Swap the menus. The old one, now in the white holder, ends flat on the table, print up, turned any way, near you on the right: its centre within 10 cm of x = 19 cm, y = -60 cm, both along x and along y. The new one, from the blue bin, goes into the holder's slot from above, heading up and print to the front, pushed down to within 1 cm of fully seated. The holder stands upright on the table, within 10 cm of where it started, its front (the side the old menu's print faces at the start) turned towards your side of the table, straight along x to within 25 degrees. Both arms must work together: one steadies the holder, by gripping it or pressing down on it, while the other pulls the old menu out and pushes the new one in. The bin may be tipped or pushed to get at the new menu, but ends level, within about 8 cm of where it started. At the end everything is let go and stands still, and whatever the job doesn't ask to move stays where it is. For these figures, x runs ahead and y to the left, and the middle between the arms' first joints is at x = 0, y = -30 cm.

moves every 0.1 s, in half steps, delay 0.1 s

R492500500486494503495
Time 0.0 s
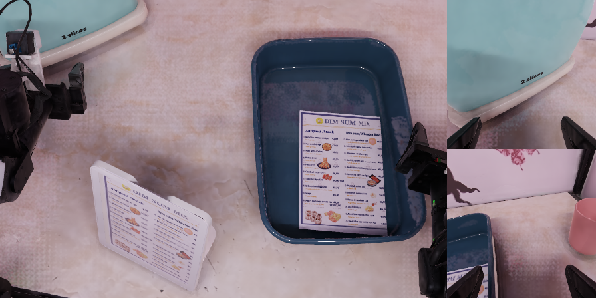C568 R586681326527524593595508471086 L432683365511544589599498489086

R484500499470486504495
R477494499460480506492
R471498498452476506495
R467524488440474508492
R463542479435472509495
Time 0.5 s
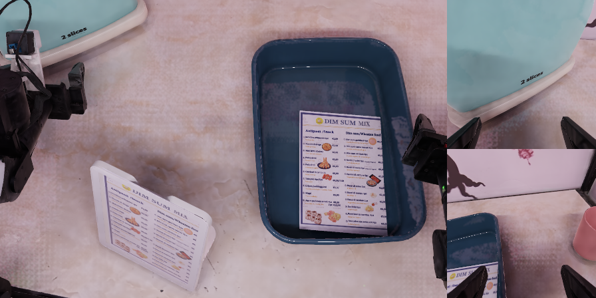C568 R584675328520537591597506477075 L432683365511544589599498489086

R464542475433472510492
R464534473436472509495
R466530472440472508492
R465532470443474510495
R469530470451478508500
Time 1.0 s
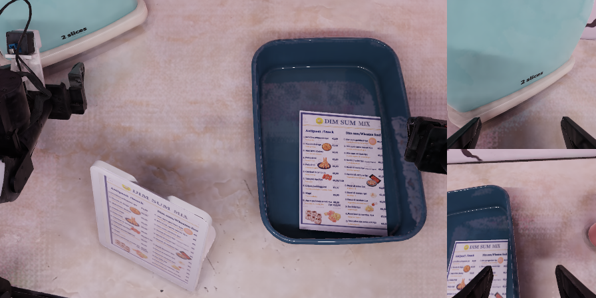C568 R580675327507562578599504488064 L432683365511544589599498489086

R470524471453478508495
R470518473455478507495
R473512477459480508500
R475510477471484506500
R479512476481488506500
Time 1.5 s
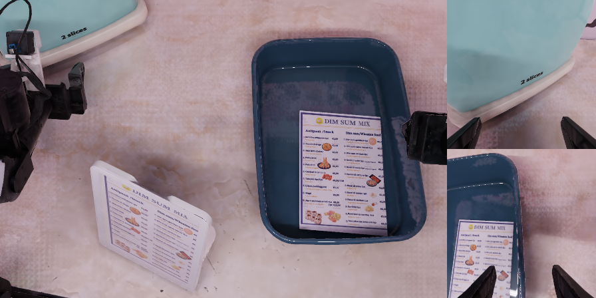C568 R578676326497581558600506497057 L432683365511544589599498489086

R481510479487490505500
R485506489493492504500
R487502495495494503500
R487500497496494503500
R489500498496496503500
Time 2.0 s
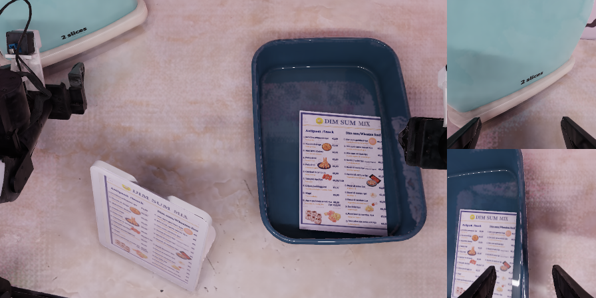C568 R577677323495585553600507499057 L432683365511544589599498489086

R494498499
hold
hold
hold
hold
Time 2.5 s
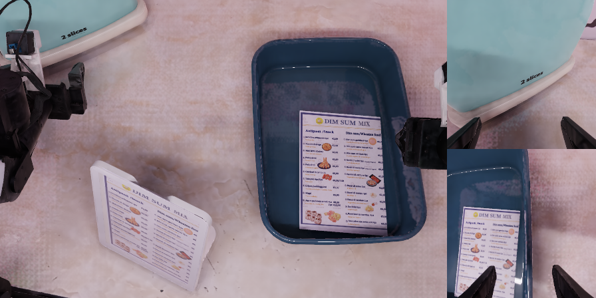C568 R576677323493585552600508501057 L432683365511544589599498489086

R498516509500500500495
R495534515500500500495
R494548522502500500493
R495554524
R494558522502504500494
R496556521
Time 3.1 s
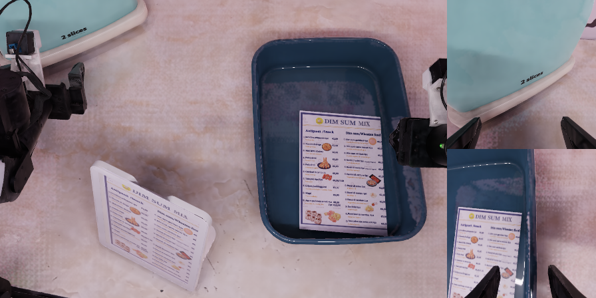C568 R574683326491586551600508503048 L432683365511544589599498489086

R499540516504506499500
R504524509504506499460
R507512505504506499460
R506508501502506500477
R506510499502506500494
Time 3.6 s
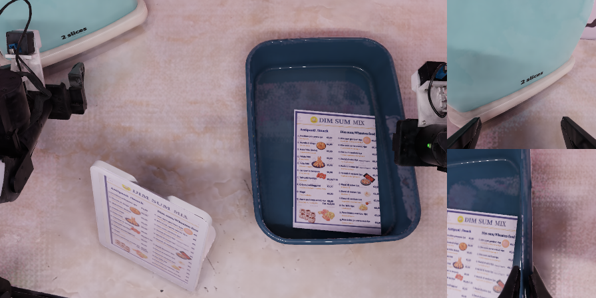C568 R573689328491585551600508503007 L432683365511544589599498489086

R506508499502506500494
R506510499502506500494
R511510506502512500494
R517508513500518498494
R517508513500518498494
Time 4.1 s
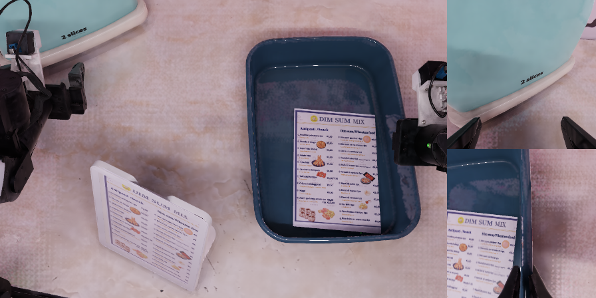C568 R573689329491585553600509502007 L432683365511544589599498489086

R520508516498522498494
R520508518498522498494
R520508518496524499494
R522508516496524499494
R521508514496524499494
